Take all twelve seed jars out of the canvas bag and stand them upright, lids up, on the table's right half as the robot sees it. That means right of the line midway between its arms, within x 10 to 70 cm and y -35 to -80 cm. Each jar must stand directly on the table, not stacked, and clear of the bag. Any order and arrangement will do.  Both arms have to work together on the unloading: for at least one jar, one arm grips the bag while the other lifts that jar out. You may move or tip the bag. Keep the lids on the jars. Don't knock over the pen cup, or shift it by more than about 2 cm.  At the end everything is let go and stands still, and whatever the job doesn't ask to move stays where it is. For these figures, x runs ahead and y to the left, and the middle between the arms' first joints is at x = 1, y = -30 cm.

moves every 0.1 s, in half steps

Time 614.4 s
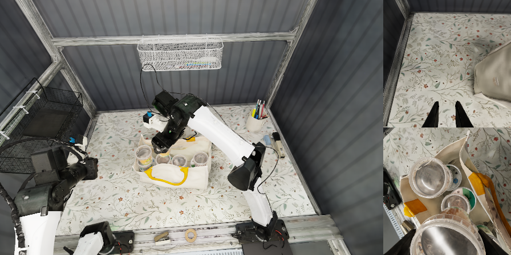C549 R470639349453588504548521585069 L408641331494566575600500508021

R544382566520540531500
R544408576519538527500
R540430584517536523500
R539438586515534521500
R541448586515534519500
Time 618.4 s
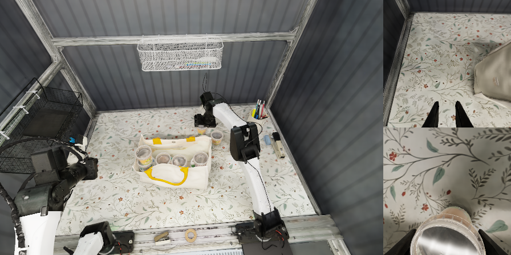C549 R512694419474592529596522515069 L408641331494566575600500508021

R520488503
R520494499500504498500
R520494499
R520494499
R520494499500504498518
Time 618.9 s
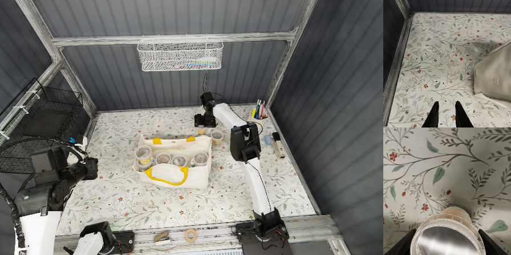C549 R512694419474592529596523515071 L408641331494566575600500508021

R520494499500504498518
R520490501500504498511
R516478509
R512474509
R506474506
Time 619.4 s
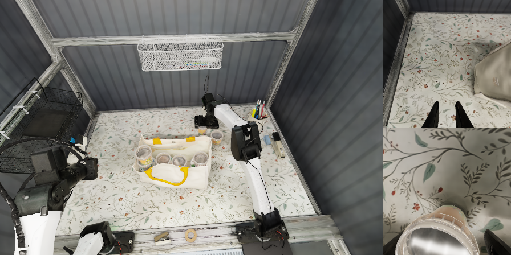C549 R514696418476593527597522513085 L408641331494566575600500508021

R500476504
R500476504
R498482504
R498490504
R498496502
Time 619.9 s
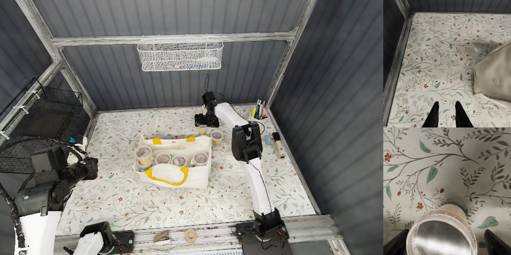C549 R514693419476592529597522513085 L408641331494566575600500508021

hold
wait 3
R502490494
R507476488
R505450476500496500500
R502432468502492500500
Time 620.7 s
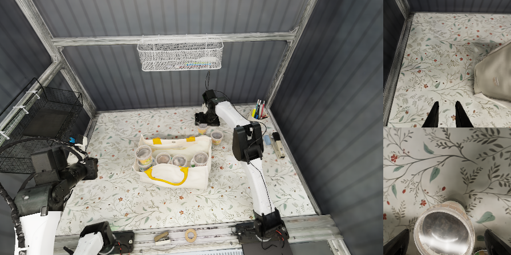C549 R515690418475592530597522513085 L408641331494566575600500508021

R482430455504484500500
R463440446504478500500
R449456437502472498500
R434464432502468498500
R430466428502464498500
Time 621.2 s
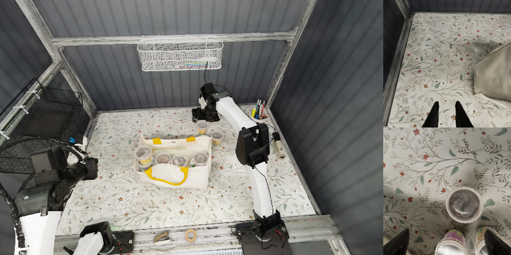C549 R509672410471590534595521524085 L408641331494566575600500508021

R434464430502464500500
R437458435502464500500
R439458435504466500500
R437456435504464500500
R433450434506464502500
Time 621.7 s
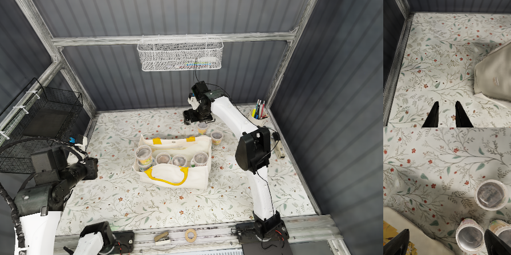C549 R499662400466588532589520541085 L408641331494566575600500508021

R435446436506462502500
R435444436506462502500
R437446437506462502500
R439452435506462500500
R442456431506460500500
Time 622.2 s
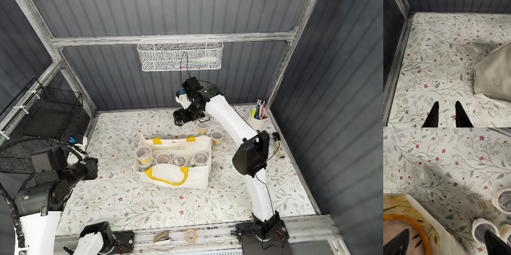C549 R489651391459586530580518557085 L408641331494566575600500508021

R442458429506460498500
R442462427508458498500
R440466425510458499500
R440482423508456494500
R440486421510454495500
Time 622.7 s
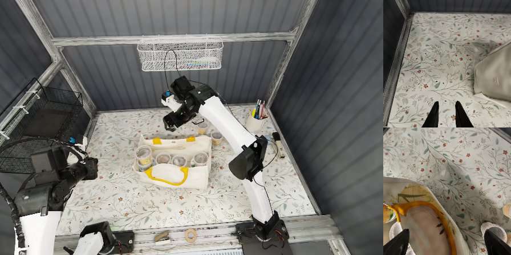C549 R479642379454585526566513574085 L408641331494566575600500508021

R442488421512454495500
R444500419512452493500
R446508417515454491500
R448514417515454489500
R452518429515458489500
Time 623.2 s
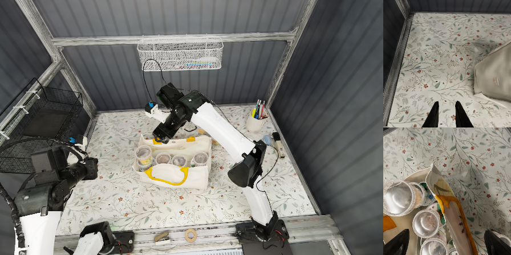C549 R468639362451585520542503591085 L408641331494566575600500508021

R453516443515462491500
R468518466510474493500
R473520473508478494500
R473520473506480494500
R472522470506480494500
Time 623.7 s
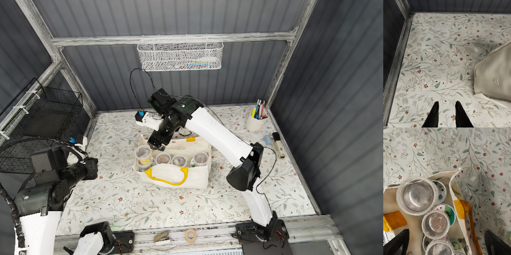C549 R463640355451585518529497596085 L408641331494566575600500508021

R468520468506478494500
R475520477504484494500
R477522483504486494500
R479524487502488494500
R475526483502486494500
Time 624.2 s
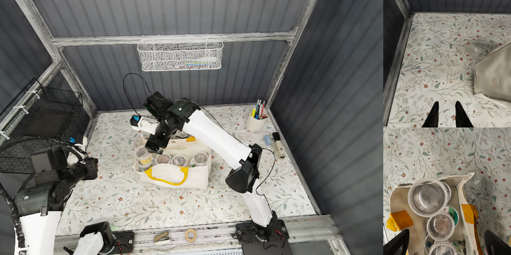C549 R461639352450585517523494597085 L408641331494566575600500508021

R473528483502486494500
R473534481500486492500
R473538483500486492500
R475538487500488492500
R478542491498490492500
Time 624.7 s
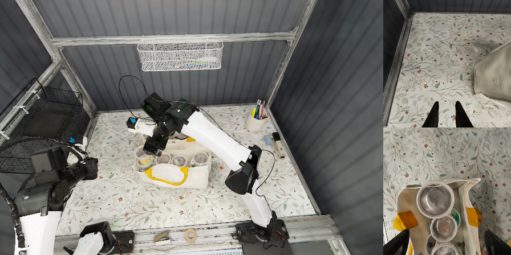C549 R459638349450585517519492598085 L408641331494566575600500508021

R480542495498492492500
R480542497496492492500
R480542497496492492500
R480542495496494492500
R484540493496494492500
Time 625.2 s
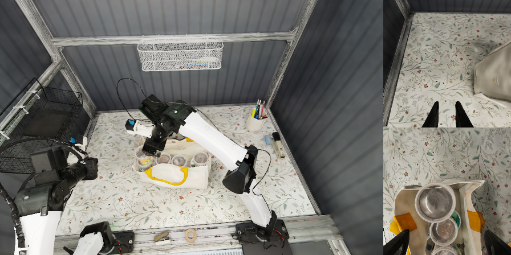C549 R458640350451585516517491598085 L408641331494566575600500508021

R490524493498496496500
R498512498
R500506502
hold
R498492504
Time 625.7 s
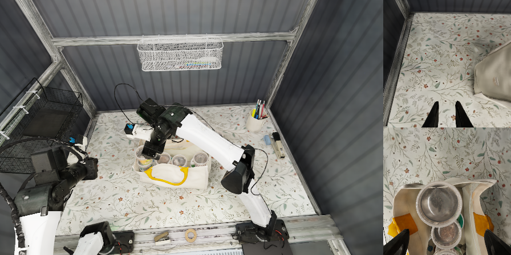C549 R457644349453587514515492599085 L408641331494566575600500508021

R498494502
R500494502
R500496500
R502496500
R502496500
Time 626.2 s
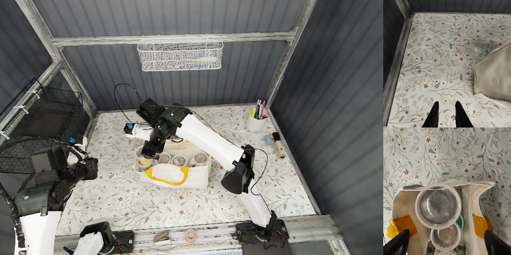C549 R456644349452587514515492599085 L408641331494566575600500508021

R502494500
R502494500
R502494500
R494500496502498500500
R486504493502496498500
R475510489504492498500
R467516486506490496500
R465536486504490492500
R466548492503492490500
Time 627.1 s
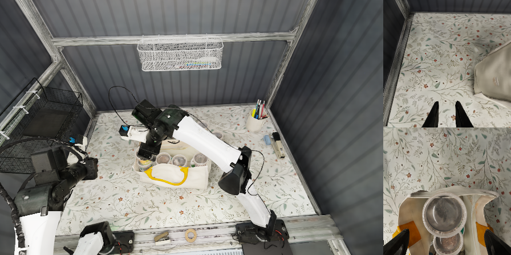C549 R452644347451586514511490599085 L408641331494566575600500508021

R474550501501496490500
R478546505500498492500
R480538505
R480534505
R480534503
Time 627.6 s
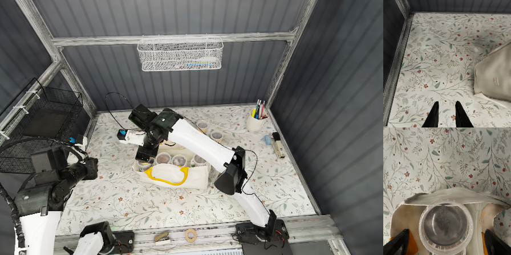C549 R450649347453587514510490599085 L408641331494566575600500508021

R482540503
R484544501
R484540501
R484538501
R484540501
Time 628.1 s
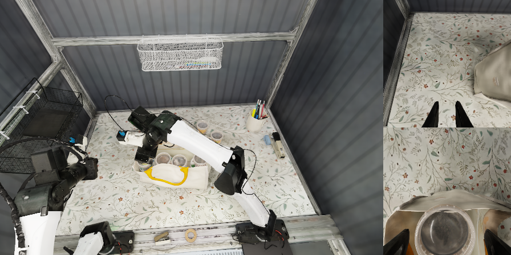C549 R448651348452587514510489599085 L408641331494566575600500508021

R486540499
R490534499500498494500
R490526499
R492526500
R492526498500498494494
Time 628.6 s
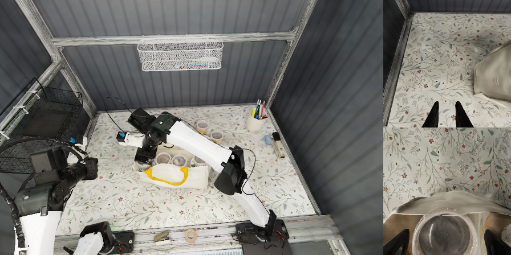C549 R448653348452587514510489599084 L408641331494566575600500508021

R492526498500498494494
R494524498498498494489
R496518500498500496489
R498504502500500500489
R500492500502500502489
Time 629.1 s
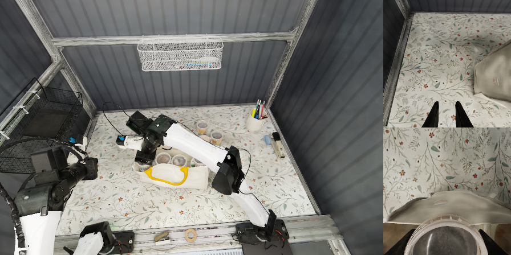C549 R447657348455589513509490599069 L408641331494566575600500508021

R500488500502500502489
R500488500502500502489
R500490500502500502494
R500490500500500502494
R500490500500500502494
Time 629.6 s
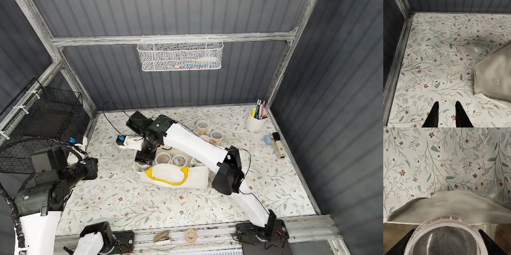C549 R447657348455588513509490599068 L408641331494566575600500508021

R500490500500500502504
R502494498
hold
hold
hold
R510490497
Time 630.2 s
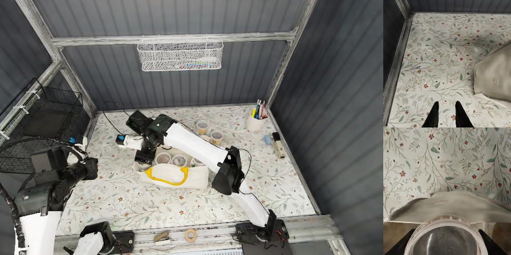C549 R447657348455588513509489599068 L408641331494566575600500508021

R516482497
R524472495
R530462494
R542440498502502504500
R550422499504502508500
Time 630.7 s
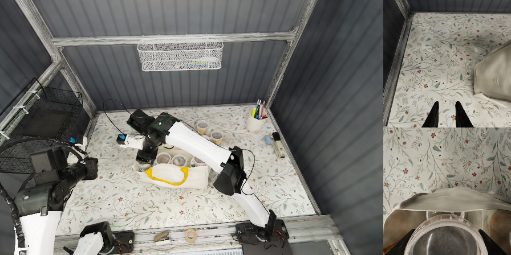C549 R450652346455588513508489599068 L408641331494566575600500508021

R561402513507506512500
R569388526509508517500
R570390540511510519500
R568396548513510519500
R561414553513508519500
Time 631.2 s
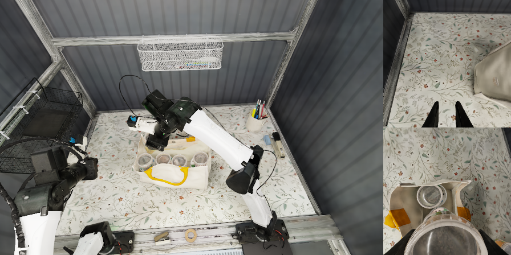C549 R462634353448583523516483597068 L408641331494566575600500508021

R555430555511506517500
R553448559509506515500
R551458563507504512500
R551466565507504510500
R551470565507504512500
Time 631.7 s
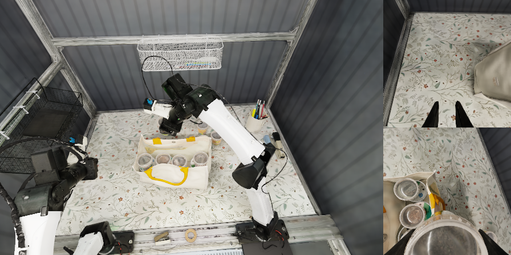C549 R473627366446579530523480595068 L408641331494566575600500508021

R551486563506504508500
R551496563504502508500
R551504561504502506500
R551508561504502506500
R551512557506502506500
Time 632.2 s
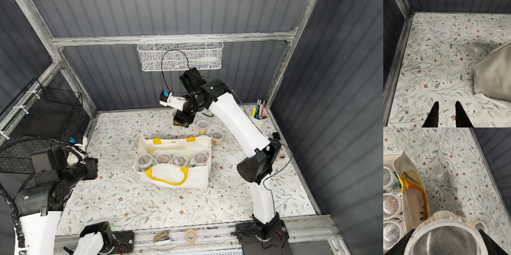C549 R484631378448580532528481594068 L408641331494566575600500508021

R551512555506502506500
R551512555506502506500
R549510557506502506500
R549514555506500506500
R549522553504500504500
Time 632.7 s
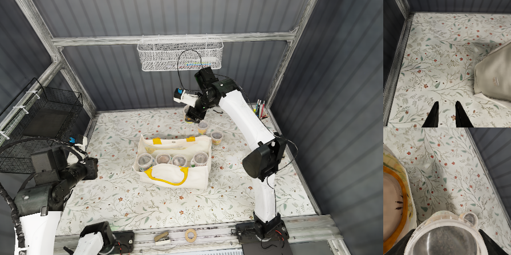C549 R496637389451580534532481593068 L408641331494566575600500508021

R551532553502500502500
R551536555500500502500
R549544557498500502500
R549556559496500500500
R549566559494500500500
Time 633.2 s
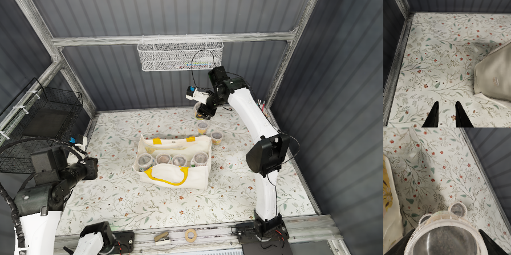C549 R509642399453581536535480591068 L408641331494566575600500508021

R549566559494500500500
R551564557494500500500
R551562557494500500500
R549558557496500500500
R549554555498500500500
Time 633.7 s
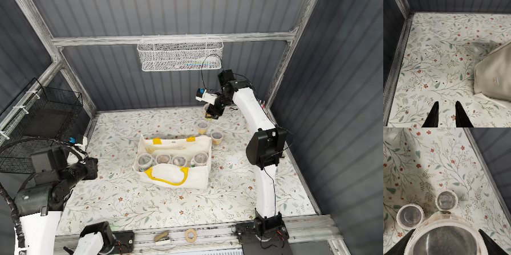C549 R520654409457584534537482591068 L408641331494566575600500508021

R549556551498500500500
R549558551496500502500
R547562553496500502500
R547566553
R544574544494500502500
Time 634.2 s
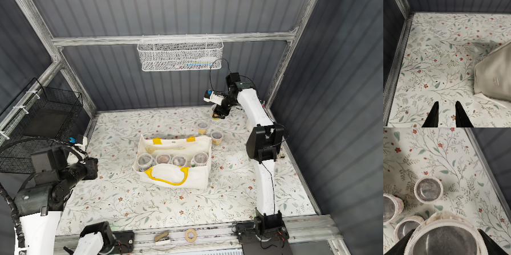C549 R530663418460585534539483590068 L408641331494566575600500508021

R540578540494498502500
R532580540494498502500
R528582538494498502500
R520578533
R515576527
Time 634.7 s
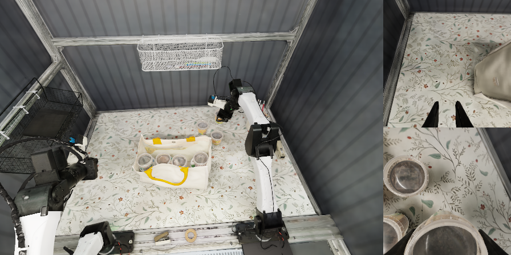C549 R537678425462588530539486591068 L408641331494566575600500508021

R509552519
R505548516
R503556514
R503564510496500504500
R504570504494500504500
